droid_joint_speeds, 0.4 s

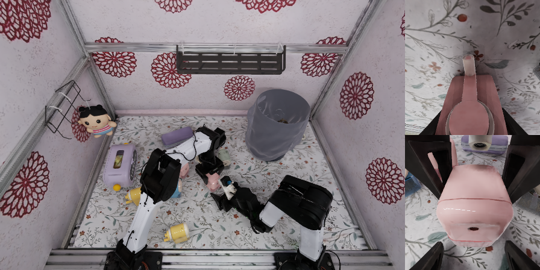R joints 49 112 23 63 7 4, 278 -13 21, 68 61 -42, 66 -75 0, 74. L joints -37 132 112 -75 14 -71, 319 22 51, -20 -13 -97, 58 -82 -1, 56. Camera -131 59 879, 65 0 -76, 0 -100 0

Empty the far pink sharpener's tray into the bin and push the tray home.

[-0.01, 0.00, 0.00, -0.01, -0.01, 0.00, 0.17, 0.00, 0.00, 0.00, 0.00, 0.00, 0.00, 0.48]
